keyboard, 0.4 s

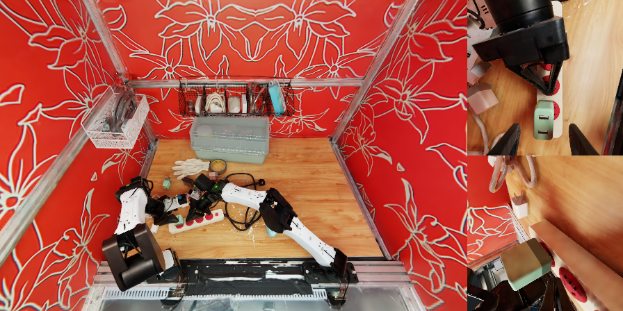R -209 833 328, -69 56 -47, 58 81 12, 0. L -250 770 321, 43 89 11, 28 -1 -96, 50. Camera 883, -1 77 64, 100 1 0

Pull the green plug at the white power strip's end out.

R> d8 f30 s1 k1 e1 l4 L> f28 s2
